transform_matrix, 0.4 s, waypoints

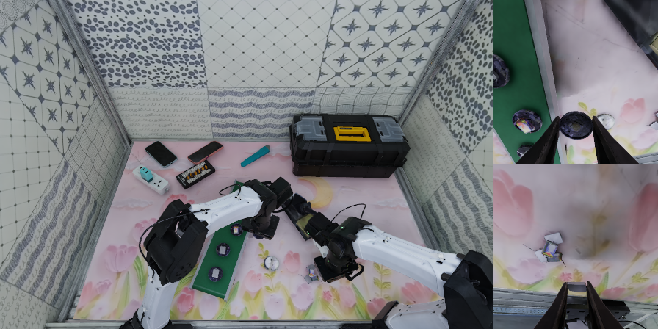R 154 -191 56, -4 -8 -100, 30 -95 6, 24. L 288 14 65, 11 -2 -99, -37 -93 -2, 42. Camera -111 59 887, 64 0 -77, 0 -100 0
right matrix: 0.954 0.297 -0.036 0.154 0.293 -0.953 -0.078 -0.191 -0.057 0.064 -0.996 0.056; gripper: 0.024
left matrix: 0.923 -0.367 0.112 0.288 -0.367 -0.930 -0.021 0.014 0.112 -0.021 -0.993 0.065; gripper: 0.042

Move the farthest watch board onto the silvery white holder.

right matrix: 0.879 0.477 -0.007 0.156 0.477 -0.878 -0.032 -0.199 -0.022 0.025 -0.999 0.060; gripper: 0.017
left matrix: 0.927 -0.345 0.147 0.238 -0.342 -0.939 -0.050 -0.011 0.155 -0.004 -0.988 0.070; gripper: 0.032
